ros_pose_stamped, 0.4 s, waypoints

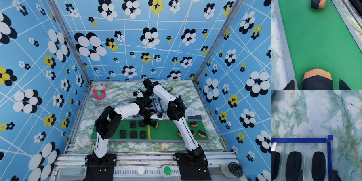R 442 41 62, -11 63 -77, 98 18 0, 39. L 236 -81 86, -26 -65 -71, -94 35 2, 63. Camera -112 64 893, 63 0 -77, -1 -100 -1
right_pose: {position: {x: 0.4422, y: 0.0412, z: 0.0619}, orientation: {x: -0.602, y: -0.723, z: -0.217, w: 0.259}}
right_gripper: {position: 0.0387}
left_pose: {position: {x: 0.2358, y: -0.0805, z: 0.0858}, orientation: {x: 0.530, y: -0.758, z: 0.208, w: 0.317}}
left_gripper: {position: 0.0629}

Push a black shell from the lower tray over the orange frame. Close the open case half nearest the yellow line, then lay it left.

right_pose: {position: {x: 0.4449, y: 0.0411, z: 0.0465}, orientation: {x: -0.605, y: -0.720, z: -0.216, w: 0.260}}
right_gripper: {position: 0.0376}
left_pose: {position: {x: 0.2364, y: -0.0765, z: 0.0718}, orientation: {x: 0.520, y: -0.765, z: 0.207, w: 0.317}}
left_gripper: {position: 0.0628}
